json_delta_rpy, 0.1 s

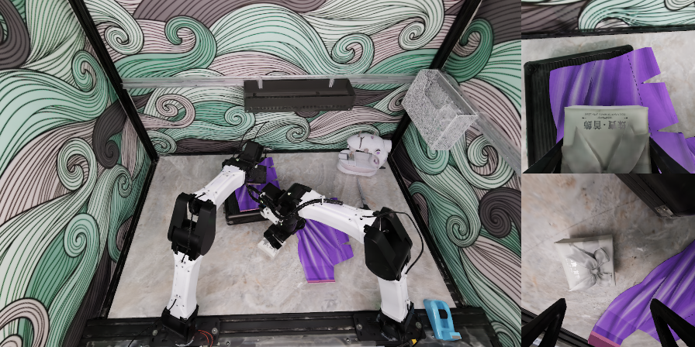R 265 -5 85, 3 5 -100, 68 -74 -2, 93. L 516 100 115, 58 -8 -81, -9 -100 3, 71. Camera -116 75 884, 64 -1 -77, -2 -100 -1

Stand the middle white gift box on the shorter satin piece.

{"right": {"position": {"x": -1.9, "y": 3.6, "z": 0.0}, "rotation": {"roll": 0.4, "pitch": -0.4, "yaw": 0.5}, "grip": 1.00}, "left": {"position": {"x": 0.1, "y": 0.0, "z": -0.4}, "grip": 0.73}}
